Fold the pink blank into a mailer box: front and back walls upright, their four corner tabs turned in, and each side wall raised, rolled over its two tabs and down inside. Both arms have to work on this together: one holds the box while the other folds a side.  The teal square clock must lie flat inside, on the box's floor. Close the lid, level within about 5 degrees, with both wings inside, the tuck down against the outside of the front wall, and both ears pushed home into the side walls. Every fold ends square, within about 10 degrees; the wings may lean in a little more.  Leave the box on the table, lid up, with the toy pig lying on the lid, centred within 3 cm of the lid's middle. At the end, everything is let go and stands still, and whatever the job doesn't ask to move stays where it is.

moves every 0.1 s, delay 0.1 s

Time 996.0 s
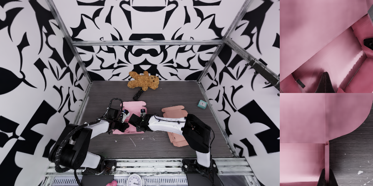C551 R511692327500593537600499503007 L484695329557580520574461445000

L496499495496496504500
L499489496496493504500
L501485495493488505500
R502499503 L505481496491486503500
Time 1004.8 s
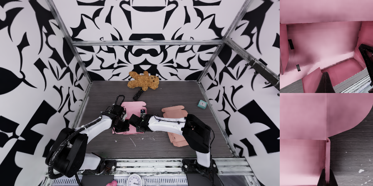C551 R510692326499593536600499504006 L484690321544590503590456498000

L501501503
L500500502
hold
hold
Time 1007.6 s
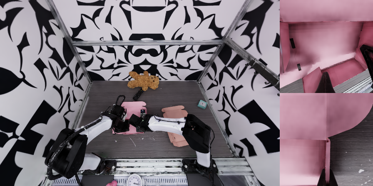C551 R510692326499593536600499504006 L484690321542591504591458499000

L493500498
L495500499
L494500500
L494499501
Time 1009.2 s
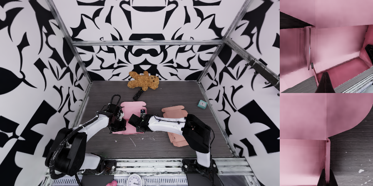C551 R510692326499593536600499504006 L479690322543590502590457498000

hold
L505493500501500500500
L509487499503500500500
L512478496509500501500
L512470492515500501500
L510477482518498501500
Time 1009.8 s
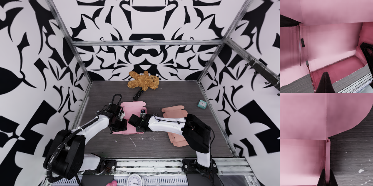C551 R510692326499593536600499504006 L482684321545589508589456493000

L506492471517497502500
L504507467516496503500
L505509474517495503500
L503504492515493501500
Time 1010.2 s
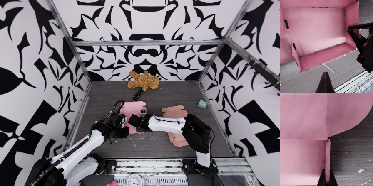C551 R510692326499593536600499504006 L485683307544588519590459483000

L501509506511492500500
L500514515508492500500
L501515513506494500500
L502512515506496499500
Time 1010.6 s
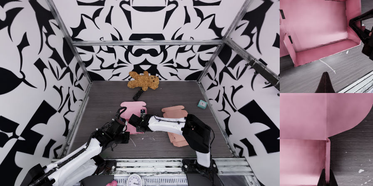C551 R510692326499593536600499504006 L485686306542587524591461484000

L503507518506497498500
L503505517506497498500
L501503516506498499500
L501500516506499499500
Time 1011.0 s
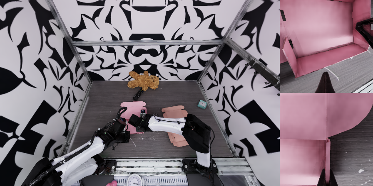C551 R510692326499593536600499504006 L486689309541587525591461486000

L501500516506499499500
L502498516505499499500
L503496517506500498500
L504494516506500498500
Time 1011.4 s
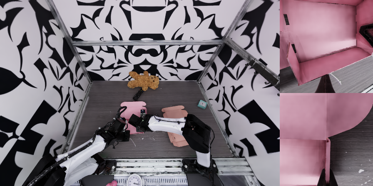C551 R510692326499593536600499504006 L485691310540588525592462487000

L505492516507500497500
L506491515507500497500
L506490514507500497500
L505491514507500498500
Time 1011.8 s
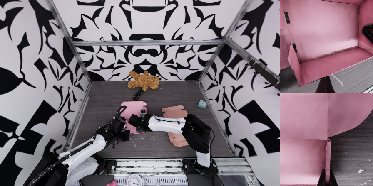C551 R510692326500593536600499504006 L484691311540588524591462487000

L505491514507500498500
L504492513507499498500
L503494510505499499500
L501496506503499499500
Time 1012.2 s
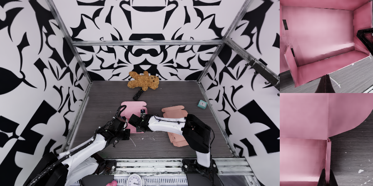C551 R510692326500593536600499504006 L486690313542586527591460485000

L500498503
hold
hold
hold
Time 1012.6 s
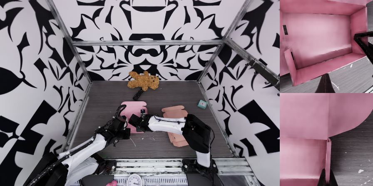C551 R510692326500593536600499504006 L486689314543585529590460485000

hold
L488500496
L478500492499501500500
L464502489498502500500
L457509483494504501500
L469516476491507502500
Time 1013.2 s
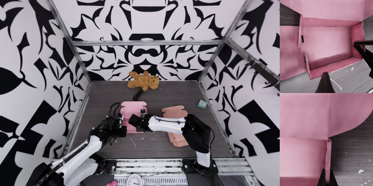C551 R510692326499593536600499504007 L478685319543582537590459487000

L476517476489509501500
L479516478489510499500
L483514496490508498500
L495511512492508498500
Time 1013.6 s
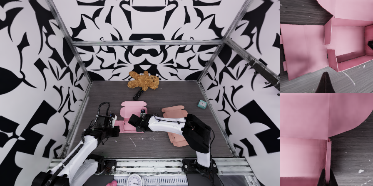C551 R510692326499593536600499504007 L467687319540585534591461489000

L507504511495509497500
L510501519498507496500
L509499522500505496500
L508501523499504496500
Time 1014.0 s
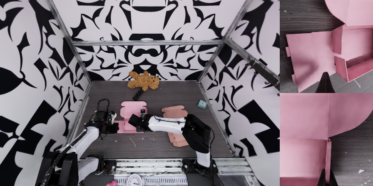C551 R510692326499593536600499504007 L466690326541587528591461487000

L509502520499503496500
L511502515499502496500
L512502511498502496500
L515503505497502496500
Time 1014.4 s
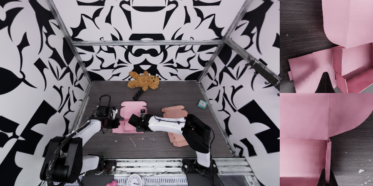C551 R510692326499593536600499504007 L466690334541586529591461485000

L516503499497502496500
L517503495496502497500
L515504494496501497500
L515504494496500497500
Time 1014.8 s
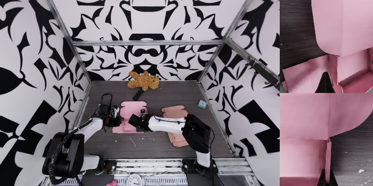C551 R510692326499593536600499504007 L470690335543586529590460484000

L514505494496500498500
L513505494496500498500
L509506493495500499500
L506506493495500499500
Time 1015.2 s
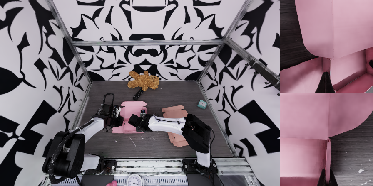C551 R510692326499593536600499504007 L472690335544585529590460483000

L504505493495500499500
L504504493496500499500
L505504493496500499500
L505504493496500499500
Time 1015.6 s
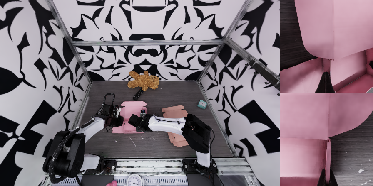C551 R510692326499593536600499504007 L472690335543585529590460484000

L504504493496501499500
L502504494497500499500
L501503495
L501502495
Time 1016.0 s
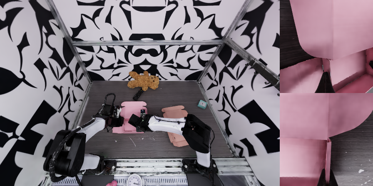C551 R510692326499593536600499504007 L473691335543586528590459485000

L501502495
L501502495
L501502496
L501502496
L500502496
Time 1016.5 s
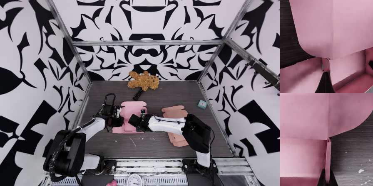C551 R510692326499593536600499504007 L473691335544586527590459485000

L500502497
L500501497
hold
hold
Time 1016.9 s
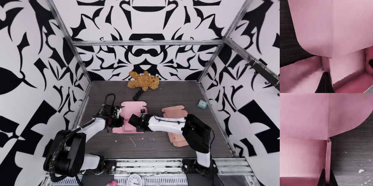C551 R510692326499593536600499504007 L473691334544586526590458486000

hold
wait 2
L488496498500500499514
L477492496500499498505
L469489494500496492500
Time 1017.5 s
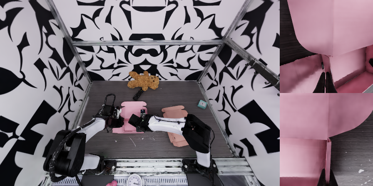C551 R510692326499593536600499504007 L471691333545586526589457487007

L467488492500494487500
L471489489500494483515
L478490489500496482515
L487490492501499484509
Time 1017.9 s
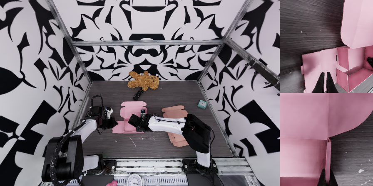C551 R510692326499593536600499504007 L460688332551581530585447498010

L491491493502501487519
L493494494502502489519
L492496494501502491510
L493497495501502492500
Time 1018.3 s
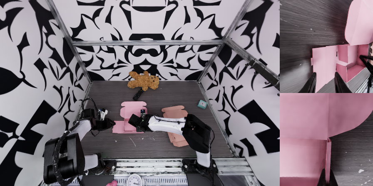C551 R510692326499593536600499504007 L455686330559573533578437500033

L493496497501502493500
L493495499502502493500
L492495501502501494500
L492494502502501494500
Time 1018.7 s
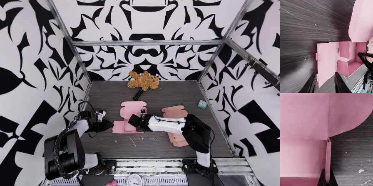C551 R510692326499593536600499504007 L452687328563570532574433501033

L494493502503501495500
L496493503502501496500
L498494503502501497500
L499494504502501498500
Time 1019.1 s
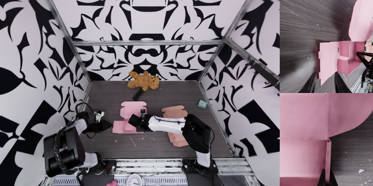C551 R510692326499593536600499504007 L451686328565569532572431501033

L499495504
L498495504
L498496503
L499498502
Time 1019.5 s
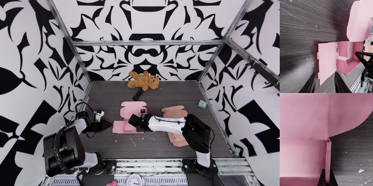C551 R510692326499593536600499504007 L451685329566568533572430500033

hold
hold
hold
hold
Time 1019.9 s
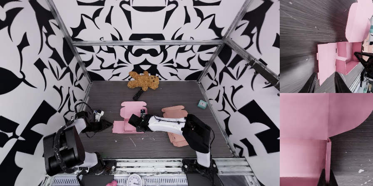C551 R510692326499593536600499504007 L451685329566567533571430499033

L500511500
L500522500
L504524500
L509522499
L515513501
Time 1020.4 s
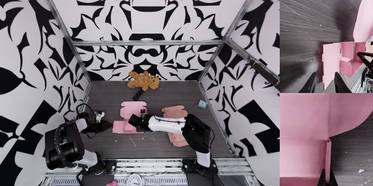C551 R510692326499593536600499504007 L451690328567567532571429501033

L520507502
L522504502
L521501503502497501500
L512500505502496502495
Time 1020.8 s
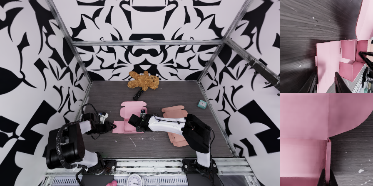C551 R510692326499593536600499504007 L458692328568566531570428499033

L504501504501496502495
L498502504501496503494
L497503502501497503494
L497503501501498503494
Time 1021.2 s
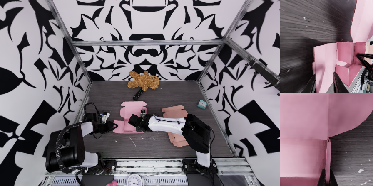C551 R510692326499593536600499504007 L460692329568566532569428500026

L497503501501499503494
L498503500501499503494
L498502500501499503494
L499502500501499502494
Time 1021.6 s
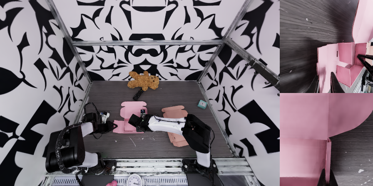C551 R511692326500593536600499504007 L460692329567566533570429501018

L499501500501500502494
L500501500500500501494
L500501500500500501495
L502495500500500508495
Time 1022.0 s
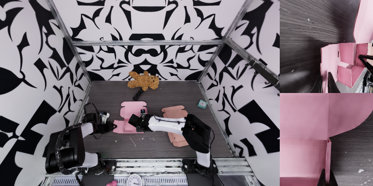C551 R511692326500593536600499504007 L460692329566567534571430501008

L504489500500500515495
L506484500499500520500
L506485499497498522500
L507487499496498522500
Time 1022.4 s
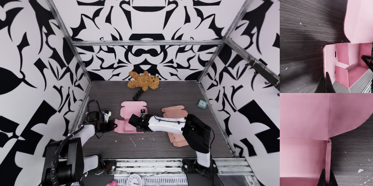C551 R511692326500593536600499504007 L462688329553577535583444497001

L508488498496497523500
L509490498496497523500
R498500500 L509491498496497524500
R498500500 L508495498496497523500
